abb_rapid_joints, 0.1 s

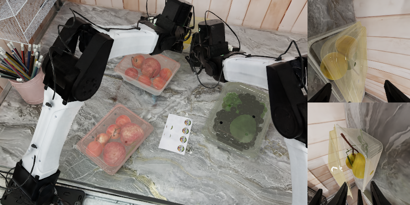R joints 31 131 89 11 10 106, 546 -11 81, 81 29 -52, -54 0 -84, 38. L joints -28 131 99 -1 -15 -100, 574 44 114, 83 -16 -53, 52 -11 85, 81. Camera -111 6 720, 53 10 -84, 19 -98 1
T_ROB_R: MoveAbsJ [31.3,130.9,88.7,11.1,9.7,106.1], vmax, fine, tool0;
T_ROB_R: g_MoveTo 38.2;
T_ROB_L: MoveAbsJ [-28.1,131.2,98.6,-1.3,-14.6,-99.6], vmax, fine, tool0;
T_ROB_L: g_MoveTo 81.1;

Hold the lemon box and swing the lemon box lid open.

T_ROB_R: MoveAbsJ [31.0,136.0,92.4,10.1,9.4,105.7], vmax, fine, tool0;
T_ROB_R: g_MoveTo 38.1;
T_ROB_L: MoveAbsJ [-26.9,135.3,105.2,-4.7,-13.6,-99.4], vmax, fine, tool0;
T_ROB_L: g_MoveTo 81.8;
